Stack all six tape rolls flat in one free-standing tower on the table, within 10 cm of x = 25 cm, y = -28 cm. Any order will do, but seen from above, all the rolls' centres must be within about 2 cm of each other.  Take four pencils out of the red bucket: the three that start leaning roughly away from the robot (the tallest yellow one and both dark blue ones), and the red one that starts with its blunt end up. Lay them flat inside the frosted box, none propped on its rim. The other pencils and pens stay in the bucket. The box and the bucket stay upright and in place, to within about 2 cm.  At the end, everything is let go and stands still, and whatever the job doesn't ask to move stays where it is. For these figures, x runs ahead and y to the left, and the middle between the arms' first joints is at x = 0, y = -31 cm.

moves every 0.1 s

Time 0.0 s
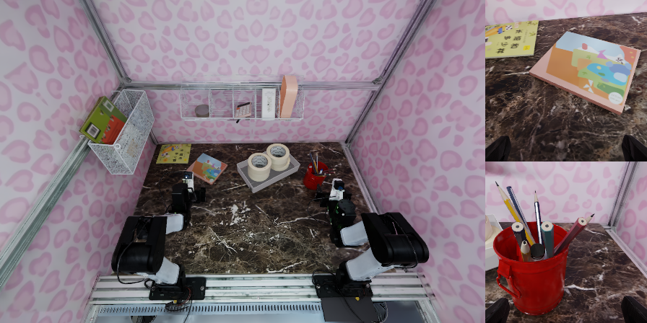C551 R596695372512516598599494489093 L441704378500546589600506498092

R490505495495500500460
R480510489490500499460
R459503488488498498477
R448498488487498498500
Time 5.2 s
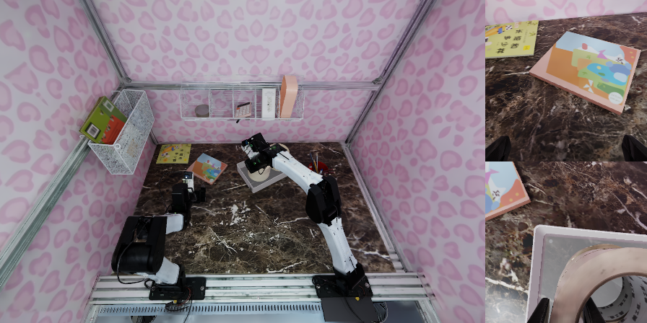C551 R509698401471586543583500556027 L441704378500546589600506498092

R501501499500500500492
R501500499499500500492
R501500499499500500495
R501500499499500500495
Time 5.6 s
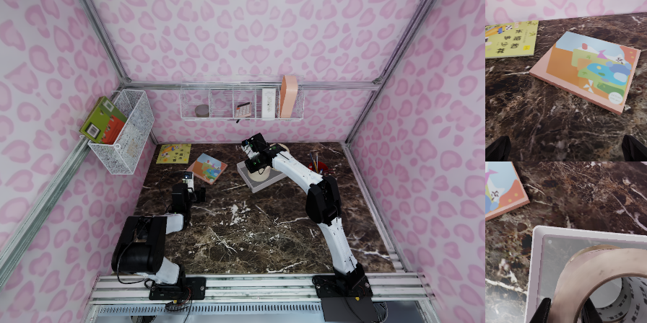C551 R509698401471585543583500556025 L441704378500546589600506498092

R503493496498500499506
R504487494497500498500
R503476496498500499500
R499466502501500501500
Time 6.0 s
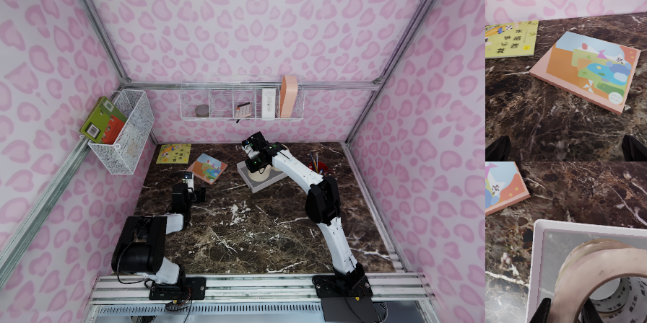C551 R510696400473587541583500556025 L441704378500546589600506498092

R498470504
R499479503
R500490501
R500491501
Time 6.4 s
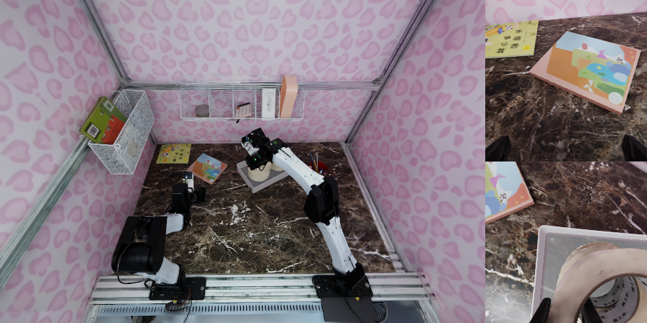C551 R509692400472587541583500556025 L441704378500546589600506498092

R499490503
R498489504
R498489504
R499491503
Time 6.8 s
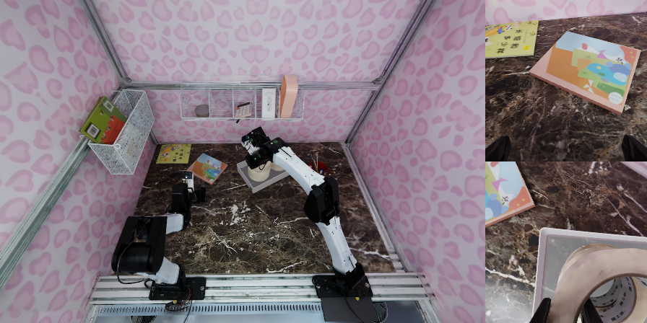C551 R509690400471586542583500556025 L441704378500546589600506498092

R500496502
R500498501
R500498501
R500498501
R500498501
R500498501
R500498501
R500498501
R500498501
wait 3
R498487491500499501500
R496475482501497502500
R492463460502492503500
